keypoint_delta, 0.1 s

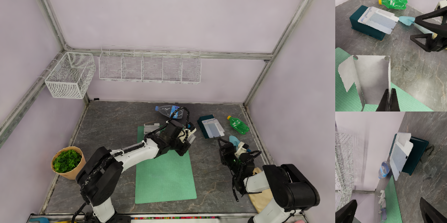R 330 780 459, -29 21 93, 32 94 -11, 92. L 142 727 427, 68 65 35, 57 -15 -81, 1. Camera 881, 4 75 66, 100 -6 0

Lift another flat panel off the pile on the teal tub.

R505503536538498515493513490 L474478500472529493479524488
